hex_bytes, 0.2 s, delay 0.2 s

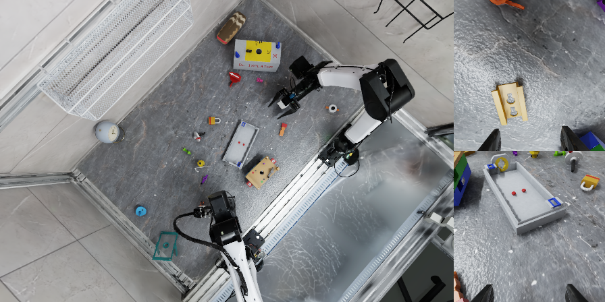R 201 880 234, -70 47 -53, -61 -2 79, 61. L -6 854 -151, -2 99 11, -4 -11 99, 52. Camera 928, 0 100 7, 100 0 0

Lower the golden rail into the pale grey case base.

8078078008067FB7FA5FF80A7FF7FE7F98097FD77D
